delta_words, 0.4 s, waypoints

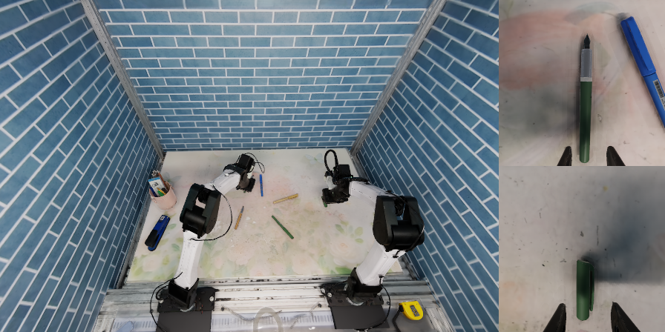R 385 862 510, -3 95 31, 100 0 9, 34. L -12 863 587, 16 91 38, 93 0 -38, 27. Camera 906, 0 77 64, 100 0 0

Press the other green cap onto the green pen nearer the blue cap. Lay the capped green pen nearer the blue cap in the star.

R left 3 down 28 away 18 cw 1 close 1 L right 4 down 28 away 14 tipaway 1 cw 2 close 1
